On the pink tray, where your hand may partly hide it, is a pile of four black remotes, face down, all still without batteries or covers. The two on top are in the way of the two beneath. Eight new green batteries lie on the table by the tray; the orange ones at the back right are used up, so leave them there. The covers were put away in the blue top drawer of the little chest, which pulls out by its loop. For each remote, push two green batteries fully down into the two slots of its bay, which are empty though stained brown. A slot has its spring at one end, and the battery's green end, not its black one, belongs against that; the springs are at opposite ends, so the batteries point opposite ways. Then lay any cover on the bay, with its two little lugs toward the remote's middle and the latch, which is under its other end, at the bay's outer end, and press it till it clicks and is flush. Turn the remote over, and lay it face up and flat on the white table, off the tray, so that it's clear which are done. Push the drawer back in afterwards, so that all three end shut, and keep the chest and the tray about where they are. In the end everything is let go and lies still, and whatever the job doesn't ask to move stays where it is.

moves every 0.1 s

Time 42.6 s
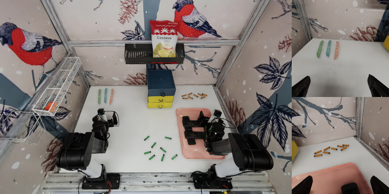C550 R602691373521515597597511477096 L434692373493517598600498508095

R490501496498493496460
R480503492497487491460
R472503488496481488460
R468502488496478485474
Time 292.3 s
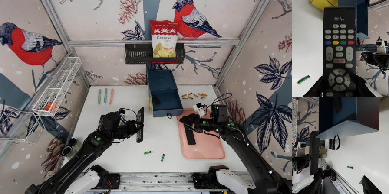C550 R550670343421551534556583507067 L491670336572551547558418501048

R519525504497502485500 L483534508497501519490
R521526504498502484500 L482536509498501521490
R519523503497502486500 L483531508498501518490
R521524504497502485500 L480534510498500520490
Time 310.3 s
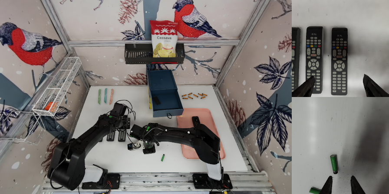C550 R501712320495600505482494598032 L459697356499589546600500502080

R498507489497493494500
R498505491497493494500
R498505490497494494500
R499506490497494494500
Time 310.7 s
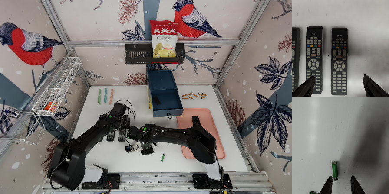C550 R498713319495600504477495597032 L459697356499589546600500502080

R501506490497495494500
R503505491497496495500
R505503492497497495500
R506502493497498495500
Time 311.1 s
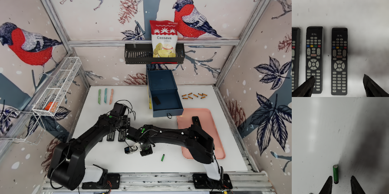C550 R497714318496600503474496596032 L459697356499589546600500502080

R506502493497498495500
R506502493497499495500
R506502493497499495500
R506502494498499496500
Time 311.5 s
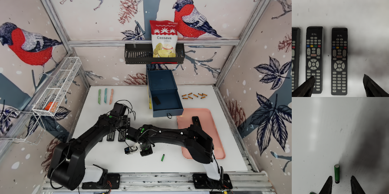C550 R498715318498600502473498596032 L459697356499589546600500502080

R505502495499499497500
R503501497
R501501499
R501501500
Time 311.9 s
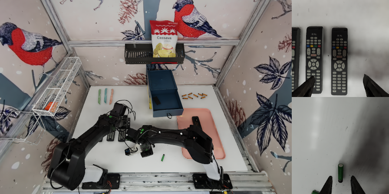C550 R499715316500600501472499596032 L459697356499589546600500502080

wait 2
R500503500
R501507500
R501510500
R502513499
R501514500
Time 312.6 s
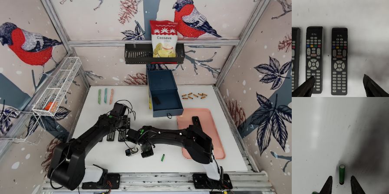C550 R500717316501600501472500596032 L459697356499589546600500502080

R500513500
R499512501
R499512501
R499512501
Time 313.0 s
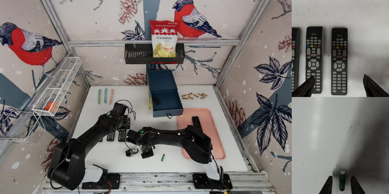C550 R500719316501600501472500596032 L459697356499589546600500502080

R500510500
R500507500
R500505501
R500504501
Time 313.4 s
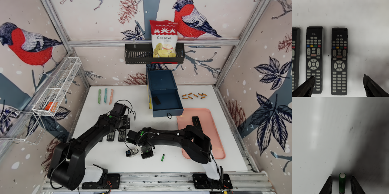C550 R499721316501600501472500596032 L459697356499589546600500502080

R501504500
R501504500
R501503500
R501502500
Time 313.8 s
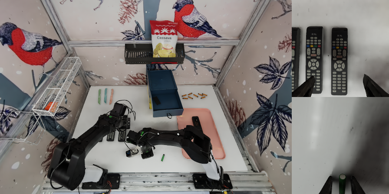C550 R500721316501600501472500596032 L459697356499589546600500502080

R501502500
R500502500500500500469
R501502500500500500469
R501502500500500500488
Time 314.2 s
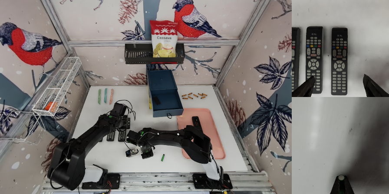C550 R499721316500600501472499596009 L459697356499589546600500502080

R502502500500500500492
R502502500500500500492
R502502500500500500492
R502493500500501500492
R502485500500502500492
R504468500500505500492
R505452501501508501492
R516448504502513503492
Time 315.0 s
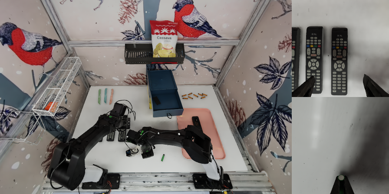C550 R500717316502600500475500597009 L459697356499589546600500502080

R528451507503518505492
R542465508503520505492
R549481510502522503492
R544491511502521503492
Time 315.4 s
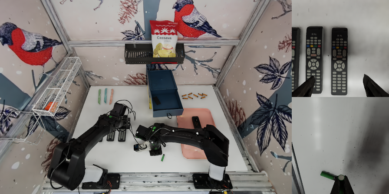C550 R514709317501600501491499600009 L459697356499589546600500502080

R538493512504521505492
R534491513505521507492
R532489514506520507492
R533489516506520508492
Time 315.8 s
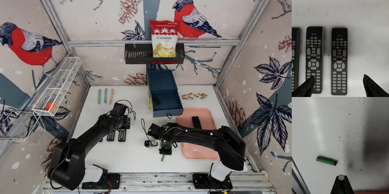C550 R528709318499600502510498600009 L459697356499589546600500502080

R534491516506520507492
R535493515506519506492
R535493515506519506492
R536493515506520506492
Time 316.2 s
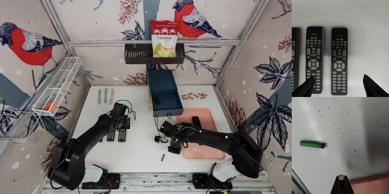C550 R541710321496600505528497596009 L459697356499589546600500502080

R535494515506519505492
R535494516506519505492
R536495516506519505492
R536495516506518505492
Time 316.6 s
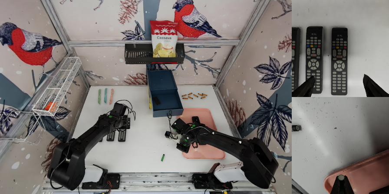C550 R554710324495600508547495588009 L459697356499589546600500502080

R537495515506518505492
R537496516506517505492
R535496515506515505492
R533496518506515505492
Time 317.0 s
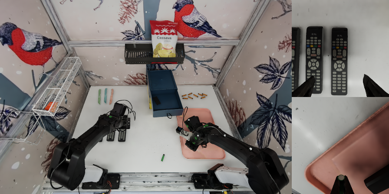C550 R568711327495599512564495576009 L459697356499589546600500502080

R533495522506515505492
R527495522506513505492
R523494528506514504492
R520494534506515504492
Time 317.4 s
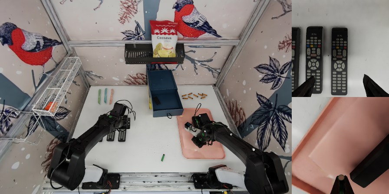C550 R578711333494599514577495564009 L459697356499589546600500502080

R515493533505513504492
R511488543507514504492
R506484550509516505492
R506484551508517504492
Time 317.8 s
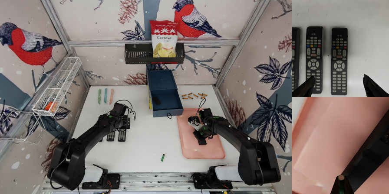C550 R582711342494599515585497553009 L459697356499589546600500502080

R506484553508519504492
R506484553508520504492
R507485551508520504492
R508485552507521504492
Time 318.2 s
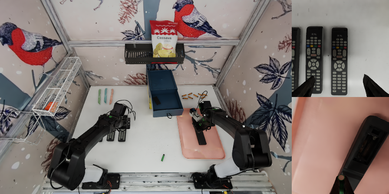C550 R583710356495598519592498538009 L459697356499589546600500502080

R508485550507521504492
R508485548507520503492
R507486536506516502492
R509490530505514502492
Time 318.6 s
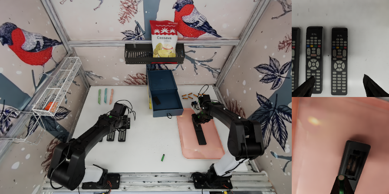C550 R584709367495598522597500524009 L459697356499589546600500502080

R512493526505513502492
R513496525505513501492
R512495523506511501492
R510493523506510501492
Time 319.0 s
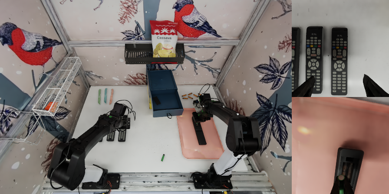C550 R586711371496598521599501515009 L459697356499589546600500502080

R510491523507509500492
R510491523506509500492
R509491522506508500492
R510492521506508500492
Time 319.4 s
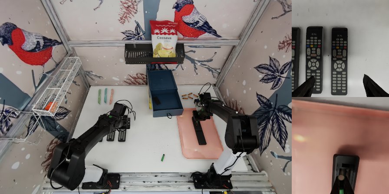C550 R587712374496597522599502510009 L459697356499589546600500502080

R509491518506507500492
R508490516506506500492
R507489515506505499492
R506489515506504499492
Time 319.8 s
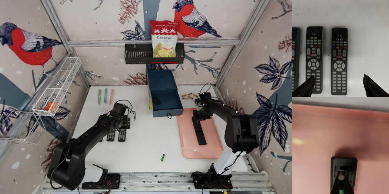C550 R588712374496597523600502508009 L459697356499589546600500502080

R506489514506504499492
R506489514505504499492
R506491512505503499492
R504494508503502499492
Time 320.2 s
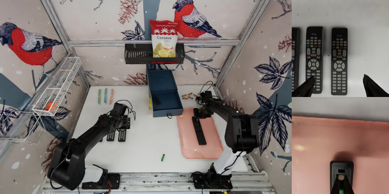C550 R589710378497596527600502506009 L459697356499589546600500502080

R503498502
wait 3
R501501498
R501503496
R501505493
